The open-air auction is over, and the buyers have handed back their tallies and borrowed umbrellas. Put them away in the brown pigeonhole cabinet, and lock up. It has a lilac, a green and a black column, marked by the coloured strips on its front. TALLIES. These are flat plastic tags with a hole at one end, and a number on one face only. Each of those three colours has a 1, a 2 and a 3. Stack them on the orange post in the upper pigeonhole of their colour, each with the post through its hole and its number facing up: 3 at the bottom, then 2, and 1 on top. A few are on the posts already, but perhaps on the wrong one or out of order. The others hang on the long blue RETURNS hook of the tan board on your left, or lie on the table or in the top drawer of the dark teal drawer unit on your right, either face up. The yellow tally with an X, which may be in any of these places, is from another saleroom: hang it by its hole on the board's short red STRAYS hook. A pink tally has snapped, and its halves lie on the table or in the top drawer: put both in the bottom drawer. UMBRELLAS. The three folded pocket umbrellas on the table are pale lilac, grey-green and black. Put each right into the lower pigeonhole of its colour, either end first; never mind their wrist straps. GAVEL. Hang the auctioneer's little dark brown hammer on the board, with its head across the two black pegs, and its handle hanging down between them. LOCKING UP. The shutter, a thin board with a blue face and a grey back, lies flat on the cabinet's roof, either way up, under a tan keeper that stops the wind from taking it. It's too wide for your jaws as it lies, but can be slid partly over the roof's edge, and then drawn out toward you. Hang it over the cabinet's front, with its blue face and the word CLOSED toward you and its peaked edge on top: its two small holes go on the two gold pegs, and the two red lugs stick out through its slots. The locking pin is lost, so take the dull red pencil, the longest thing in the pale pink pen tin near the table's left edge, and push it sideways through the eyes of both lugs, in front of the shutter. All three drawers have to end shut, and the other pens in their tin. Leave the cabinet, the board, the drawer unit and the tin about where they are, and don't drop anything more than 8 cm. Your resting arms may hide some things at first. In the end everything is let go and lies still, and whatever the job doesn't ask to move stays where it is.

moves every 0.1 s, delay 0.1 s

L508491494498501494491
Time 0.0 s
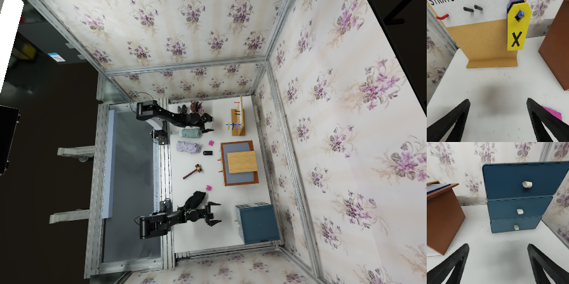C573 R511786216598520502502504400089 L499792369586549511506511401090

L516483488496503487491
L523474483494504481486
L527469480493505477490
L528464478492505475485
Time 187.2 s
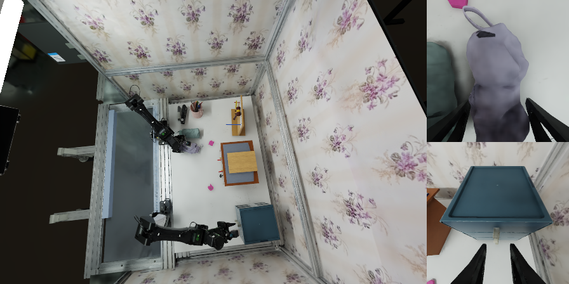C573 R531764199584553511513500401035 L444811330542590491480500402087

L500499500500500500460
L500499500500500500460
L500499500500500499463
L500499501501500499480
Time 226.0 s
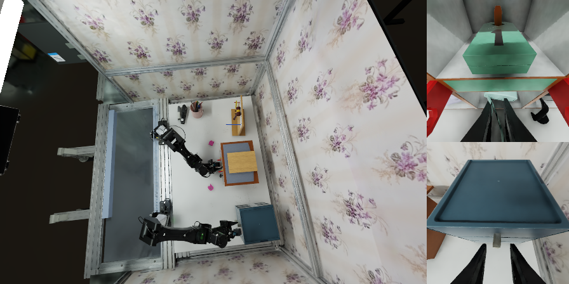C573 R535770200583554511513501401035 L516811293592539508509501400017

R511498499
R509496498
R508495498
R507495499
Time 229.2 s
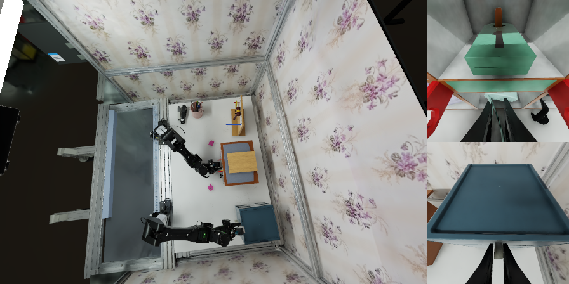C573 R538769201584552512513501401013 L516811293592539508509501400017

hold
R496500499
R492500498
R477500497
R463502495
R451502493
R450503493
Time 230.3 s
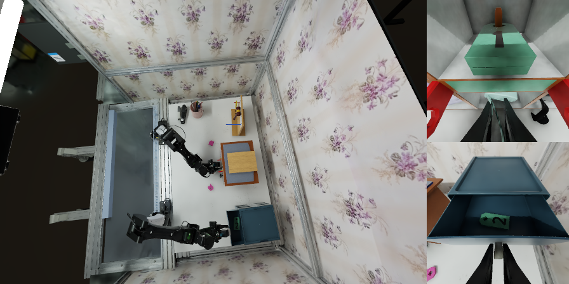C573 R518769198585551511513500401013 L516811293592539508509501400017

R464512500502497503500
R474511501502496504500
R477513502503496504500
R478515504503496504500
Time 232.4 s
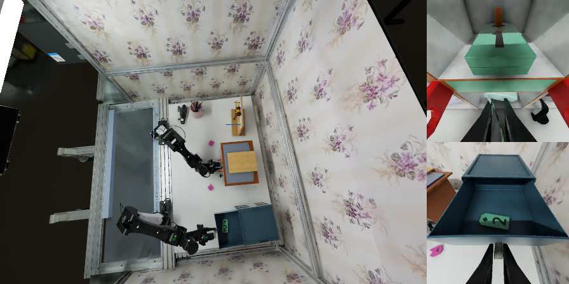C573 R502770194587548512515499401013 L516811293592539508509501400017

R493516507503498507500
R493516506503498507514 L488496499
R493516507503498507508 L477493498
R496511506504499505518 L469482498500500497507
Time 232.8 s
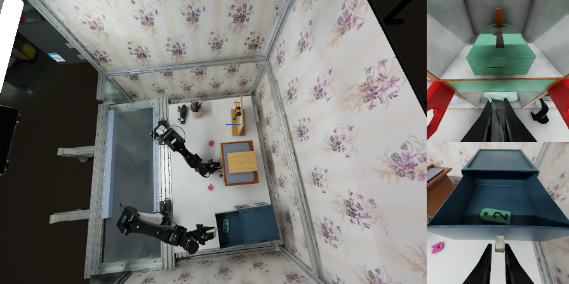C573 R499777196582556514516502401024 L514809293592539508509501400017

R504490502501500497512 L467474497500499495507
R509482499500500493508 L476479499500498496505
R500467497499501498506 L479471502500498494513
R491453495499502503506 L477465503501498493513
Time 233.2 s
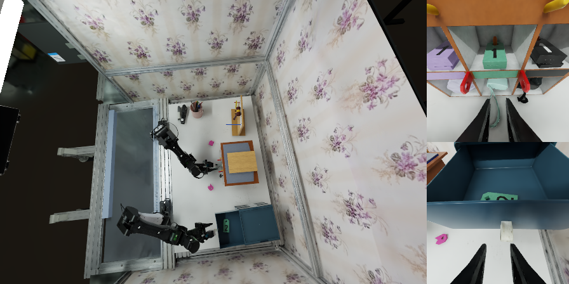C573 R498778196580558515516505401037 L506799291594534507507499400030

R491443496498503511513 L473459504503498492519
R491450499498504519510 L474454500503498490513
R494472501499506528515 L493472503504498493506
R495490504500506534510 L512493507505498497500
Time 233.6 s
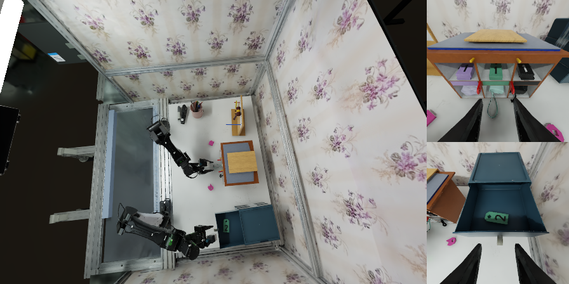C573 R500755195576564512514502401054 L498783289597524506507496400048

R499505504500508536515 L516508507505499500500
R503509503499509536510 L513510504504499501500
R511517503498510534514 L506512497503501501500
R516522503497510533510 L503512495502502502500
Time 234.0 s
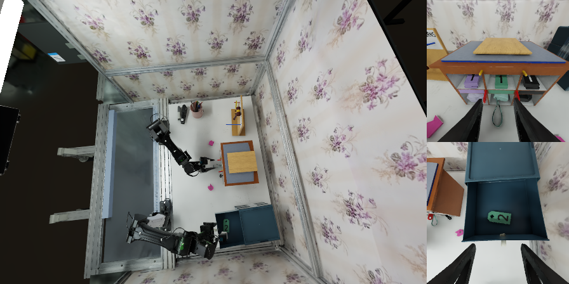C573 R505754197556582510510505401070 L502782293597522510511498401048

R517527502497509530515 L502513495502502502500
R515526501497509526510 L502513494502502502500
R510522500497508521505 L502511495502502501500
R506515500497506516500 L501507496
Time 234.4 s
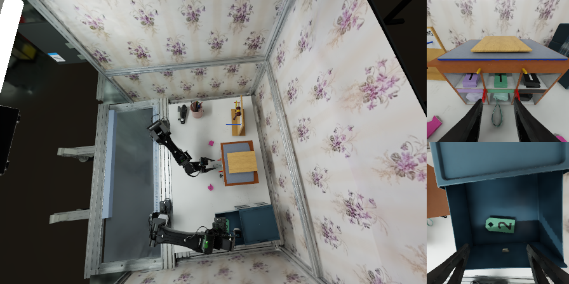C573 R516762199530595506502505400087 L502785292597523510510500401048

R500514500497505511500 L501501498
R496514500498504508500
R495515500498503506500
R497516499499502506500
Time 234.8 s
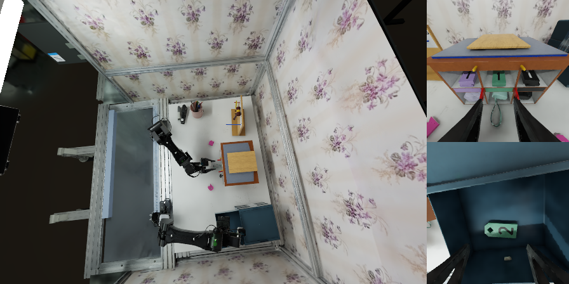C573 R517765200524597505499505400087 L503785292597523509509500400048

R498518499499502505500
R499518500499501504500
R500518500498501504500
R502515500498501503500
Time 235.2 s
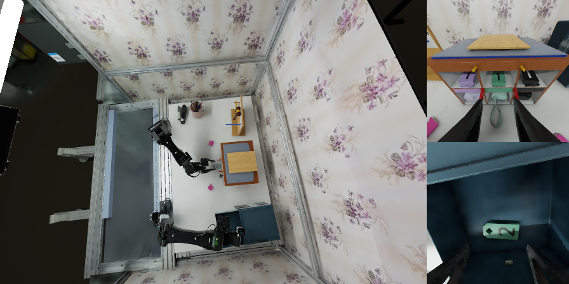C573 R516768200520598505499505400087 L503785292597523509509500400048

R503511500
R502511499
R501510499499501503500
R500509499499501503500
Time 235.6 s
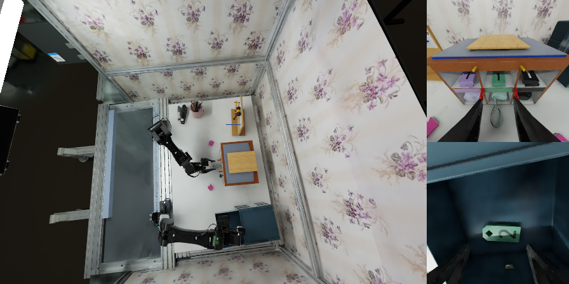C573 R517769200520598504499505400087 L503785292597523509509500400048

R500509499499501502500
R500508499
R500507499
R500504499
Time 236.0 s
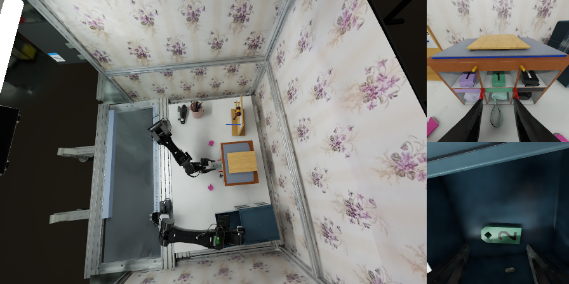C573 R516771200519598504498504400087 L503785292597523509509500400048

R500502500
hold
hold
hold
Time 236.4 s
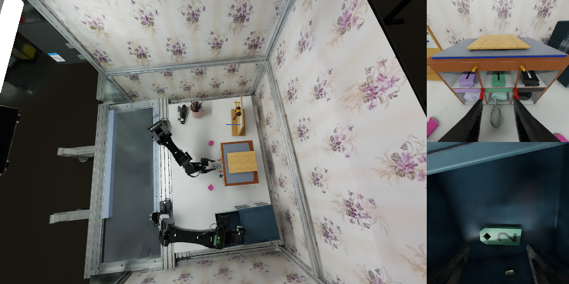C573 R517771200519598503498504400087 L503785292597523509509500400048

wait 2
L512502501500500504500
L522504502500500507500
L524504500499500507500
L524508501499500507500
L518513500500501508500
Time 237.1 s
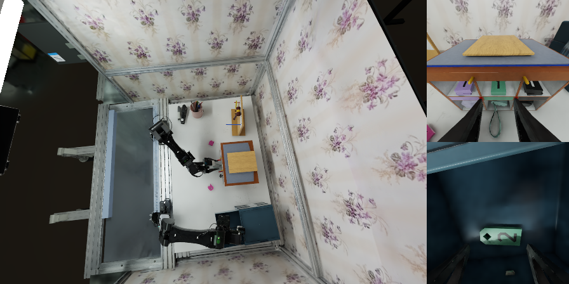C573 R517771200519598503498504400087 L509784292596526509510499400048

L516513499500502507500
L514510500500501506500
L510508499499501504500
L509507498499501503500
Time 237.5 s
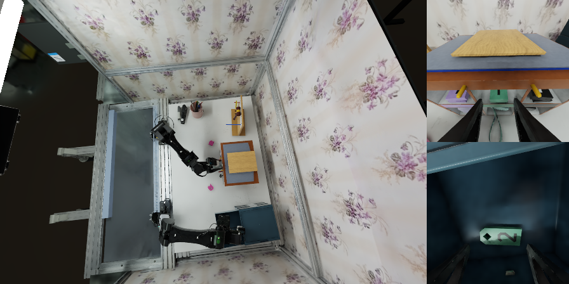C573 R517771200519598503498504400087 L514786292595531509509501400048

L508507499
L510506499
L511505500
L511504500
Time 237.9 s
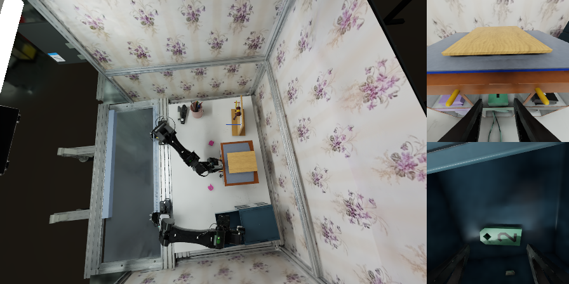C573 R517771200519598503498504400087 L515788292594532508508501400048

L508504499
L505503499
L504501498
L503500499
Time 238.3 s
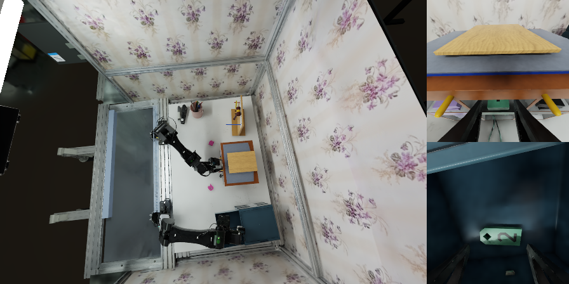C573 R517771200519598503498504400087 L517789292594533508508501400048

L503500499
L503500499
L503500499
L502501500
hold
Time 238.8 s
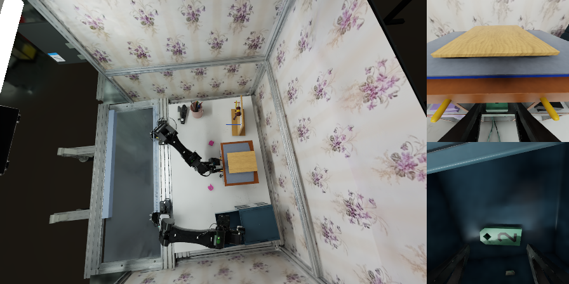C573 R517771200519598503498504400087 L518788292594533508508500400048

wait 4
L500501500
L500502500
L500502500501500501474
L500501500500500500474
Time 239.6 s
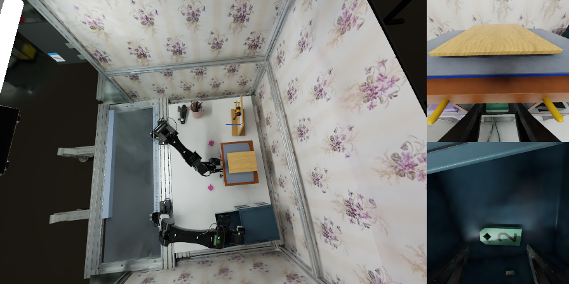C573 R517771200519598503498504400087 L518789292594533508508501400036

L500500500500500500487
L500499500500500500490
L500499500500500500490
L500499500500500500490
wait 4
L500494500500500493490
L499489500501500486490
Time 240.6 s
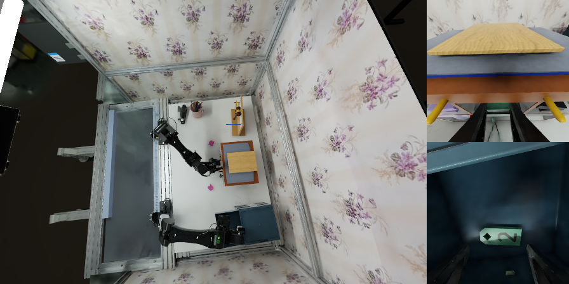C573 R517771200519598503498504400087 L518789292594533508508501400034

L499486500501500482490
L499482500501499479490
L500483501500499484490
L500483500499499488490
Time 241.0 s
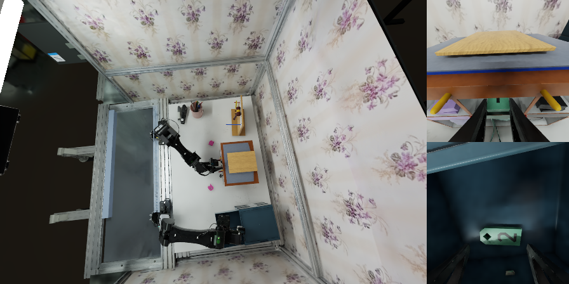C573 R517771200519598503498504400087 L518789292597521509508503400034

L499484499498500491490
L499484499497500493490
L499485499496500493490
L499485499496500493490
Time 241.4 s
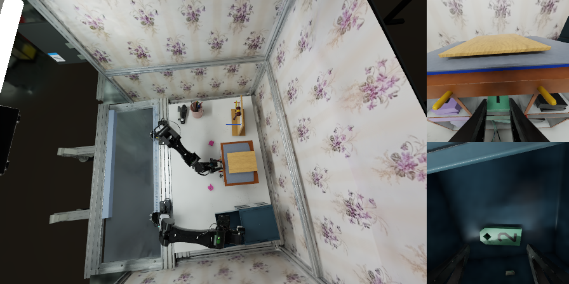C573 R517771200519598503498504400087 L518789292598519509508505400034

L500486499496500494490
L500488500496499495490
L500491500497499497490
L500494500
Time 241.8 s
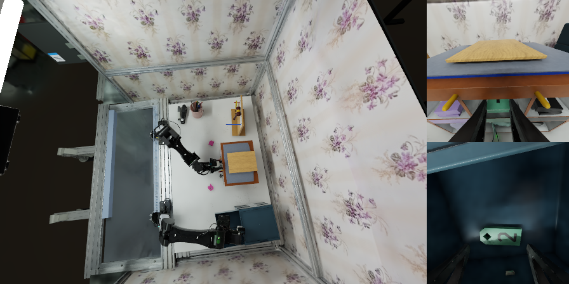C573 R517771200519598503498504400087 L518786292599514509509502400034

L500497500
hold
hold
L497500500
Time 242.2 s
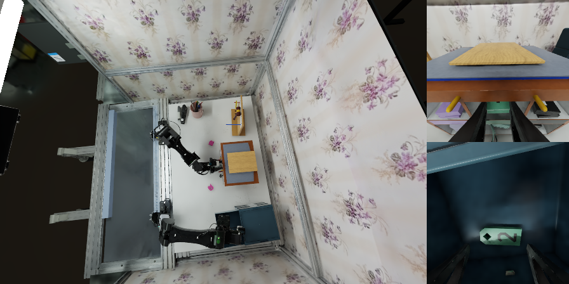C573 R517771200519598503498504400087 L518785292599513509509500400034

L494500500
L494500500
L491501501
L489501500
L489500500
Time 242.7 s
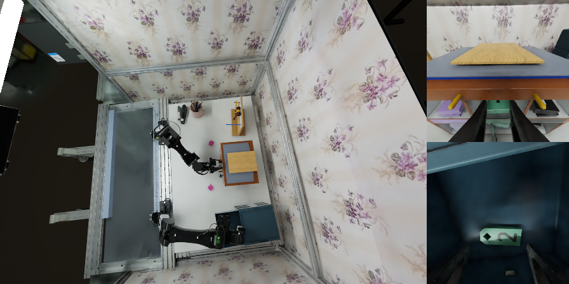C573 R517771200519598503498504400087 L517785292599512509509500400034

L500500500500500500490
hold
hold
hold
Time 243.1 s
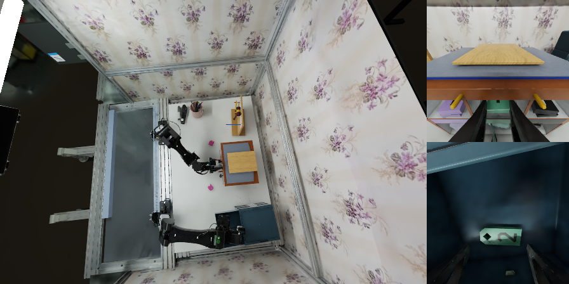C573 R517771200519598503498504400087 L517784292599512509509498400034

L501502500502500503490
L503502500503501504490
L502502500503501504490
L502499499502501503490
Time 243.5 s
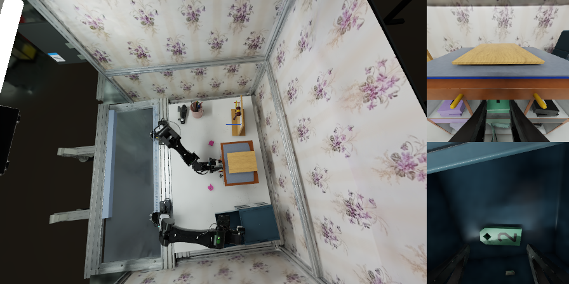C573 R517771200519598503498504400087 L517785292599513509509500400034

L501498498
L501498499
L501497499
L501497499
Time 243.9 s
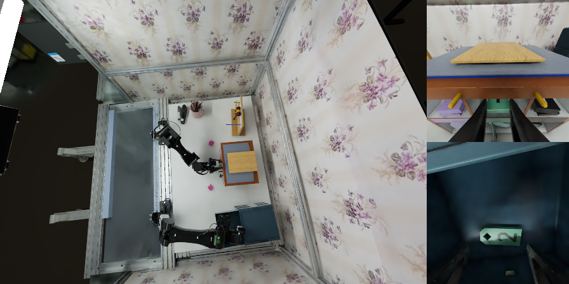C573 R517771200519598503498504400087 L517785292599513509509501400034

L501497499
L501497499
L501498499
L501498499
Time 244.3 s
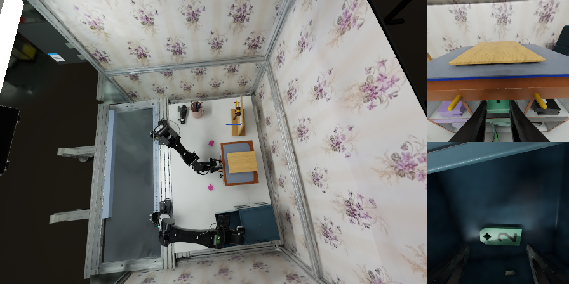C573 R517771200519598503498504400087 L517785292598515509508502400034

L501498499
L501498499
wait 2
L497499499
L494498499
L493498499
L492499501
L489502501
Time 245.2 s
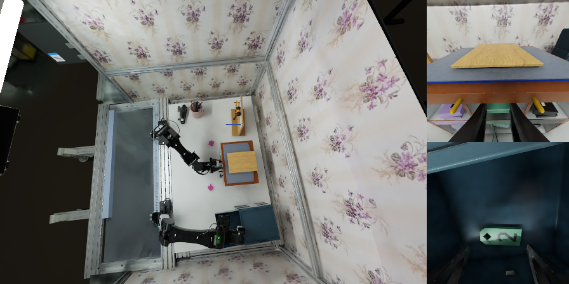C573 R517771200519598503498504400087 L517783292599514508508500400034

L488506501
L486506500501499500490
L500500500500500500490
hold
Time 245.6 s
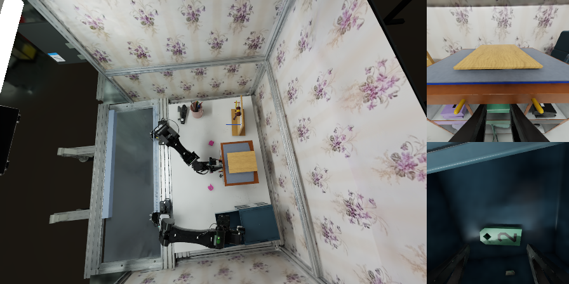C573 R517771200519598503498504400087 L517783293599514508508500400034

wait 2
L500502500
L501505501501499500490
L502507501
L502510501501499502490
L501510500
L501510500
L501510500
L501509500
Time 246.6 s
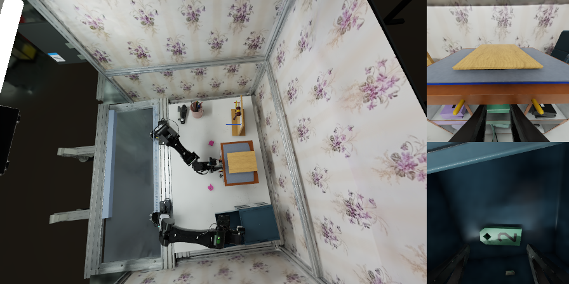C573 R517771200519598503498504400087 L517783292599514508508500400034

L500509500
L500509500
L500509500
L500509500
L501509500
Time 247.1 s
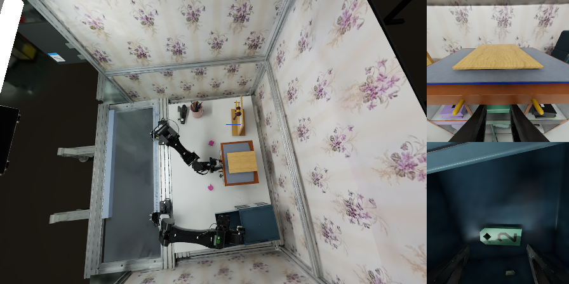C573 R517771200519598503498504400087 L518783292599514509509499400033

L500508501
L500506501
L499503500
hold
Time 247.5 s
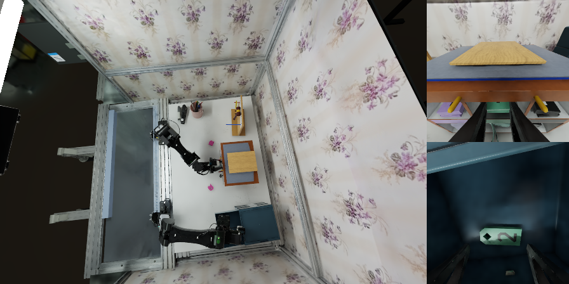C573 R517771200519598503498504400087 L518785292598515509509500400033

hold
L500503501
L500507501501500501490
L500508500
L500509500501501506490
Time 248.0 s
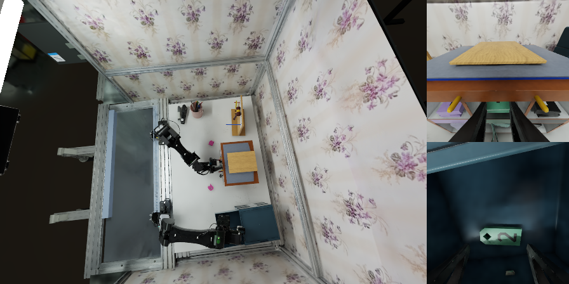C573 R517771200519598503498504400087 L518786292598515509509500400033

L500507500500501510490
L500505500499501514490
L500504500499501517490
L499501500499502514490
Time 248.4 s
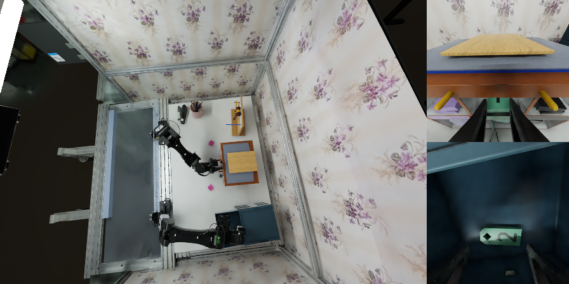C573 R517771200519598503498504400087 L518789292596524510510501401033

L499501501499502510490
L499500501500503506490
L499500501500503505490
L499500501501503504490
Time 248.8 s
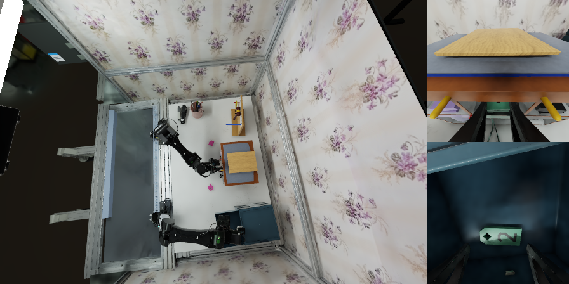C573 R517771200519598503498504400087 L518789292595529510510500401033

L499499501500503504490
L499498500500502503490
hold
hold
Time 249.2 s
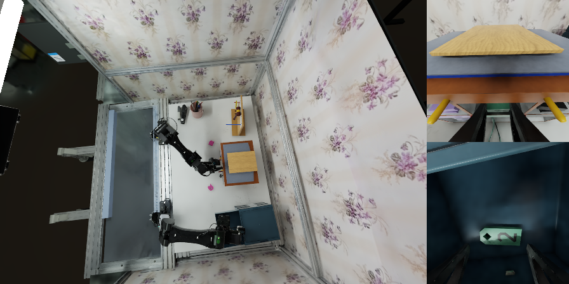C573 R517771200519598503498504400087 L518789292594533508508501400033

hold
hold
hold
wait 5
L500499501500499499514
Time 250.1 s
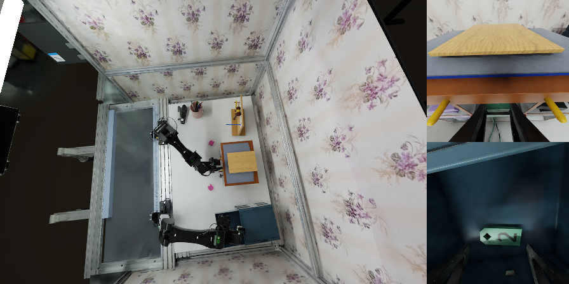C573 R517771200519598503498504400087 L518789292594533508508501400033

L500499501500500499511
L500499501500500499507
hold
hold
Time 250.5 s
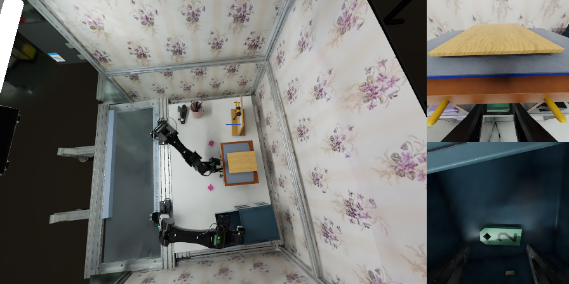C573 R517771200519598503498504400087 L518789292594533507508501400044

hold
hold
L499499500
hold
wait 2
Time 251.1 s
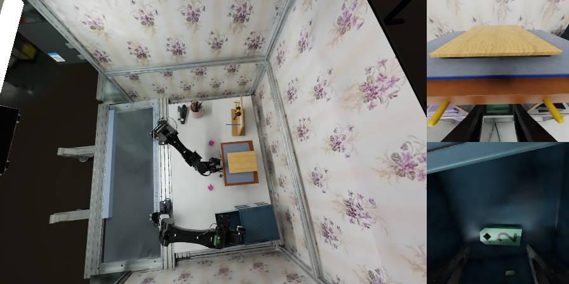C573 R517771200519598503498504400087 L518789292594532507508500400044

hold
hold
hold
L500499501501500500479
L500499501500500500479
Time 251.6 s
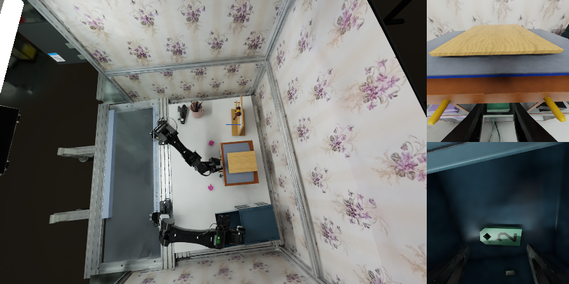C573 R517771200519598503498504400087 L518789292594533507508500400039

L500500501500500500489
L500500500500500500490
L500499499500500500490
hold
L500494500501499492490
L500490500501499484490
L499488500501499480490
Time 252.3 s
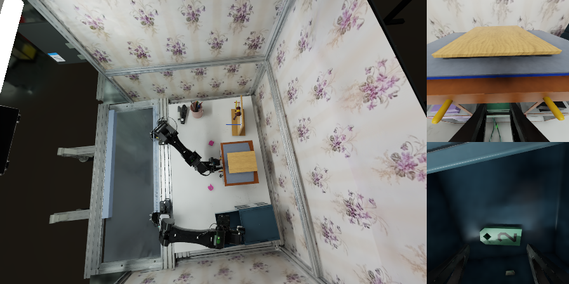C573 R517771200519598503498504400087 L518787293596528507507501400033

L500488499501498479490
L501496499502498486490
L501502499502499492490
L500505498501499497490
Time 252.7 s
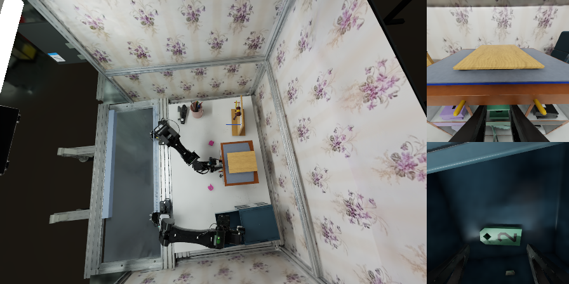C573 R517771200519598503498504400087 L518783293599512508508500400033

L500506498
L500506498
L501506498
L501506498
